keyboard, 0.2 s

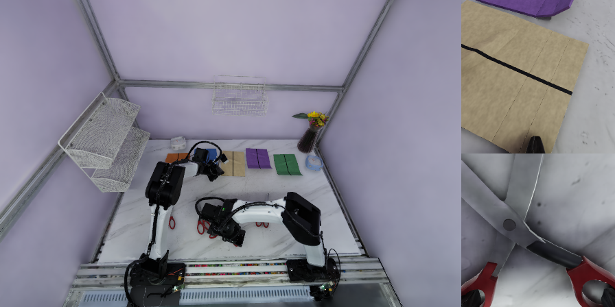R 15 853 275, -2 100 -3, 93 1 -36, 94. L -12 851 617, 69 65 31, 41 -1 -91, 0. Camera 867, 3 74 67, 100 -4 0

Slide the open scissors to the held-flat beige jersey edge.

R> d2 r2 w10 q2 L> r2 w2 i1
